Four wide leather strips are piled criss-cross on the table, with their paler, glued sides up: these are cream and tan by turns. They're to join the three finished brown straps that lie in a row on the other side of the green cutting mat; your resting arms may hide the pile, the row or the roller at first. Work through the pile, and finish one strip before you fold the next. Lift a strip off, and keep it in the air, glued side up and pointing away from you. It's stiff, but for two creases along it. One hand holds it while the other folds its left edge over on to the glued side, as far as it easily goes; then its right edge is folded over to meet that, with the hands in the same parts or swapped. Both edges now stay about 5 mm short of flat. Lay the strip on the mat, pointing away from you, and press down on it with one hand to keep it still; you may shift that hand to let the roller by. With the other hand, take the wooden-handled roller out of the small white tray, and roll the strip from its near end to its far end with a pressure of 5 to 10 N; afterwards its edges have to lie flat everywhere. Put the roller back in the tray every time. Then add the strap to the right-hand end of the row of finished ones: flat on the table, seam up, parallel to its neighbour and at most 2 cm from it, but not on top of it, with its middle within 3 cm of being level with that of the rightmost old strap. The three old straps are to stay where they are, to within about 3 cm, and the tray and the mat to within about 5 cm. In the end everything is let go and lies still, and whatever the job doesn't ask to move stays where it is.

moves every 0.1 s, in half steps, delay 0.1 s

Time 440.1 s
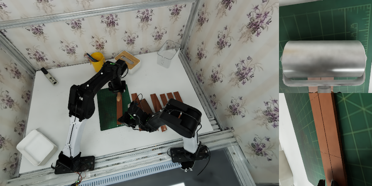C560 R472715326421559518558581488006 L469709370501600498599499511022

R524520495493504486500 L491496475487502505490
R524520495493504486500 L492496474489502504490
R524520495493504486500 L491498475489502504490
R524518495493504486500 L491498475489502504490
R524518495493504486500 L491498475489502504490
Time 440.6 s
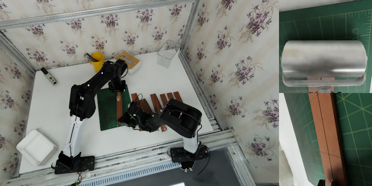C560 R472715326422559518558581488006 L469709370501600497599499511022

R524518495493504486500 L491500475489502504490
R521518497493504486500 L491502475489502504490
R519516496494504488500 L500500500500500500490
R517516496494504488500
R517516498494504488500
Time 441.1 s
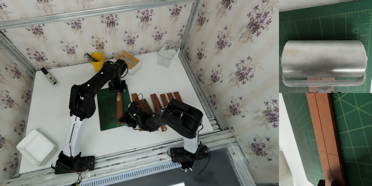C560 R473715325422560518559580487006 L469709370501600497599499510022

R517514498494504488500
R517514498494504490500
R517514498496504491500
R515514497496504491500
R515512497496502491500
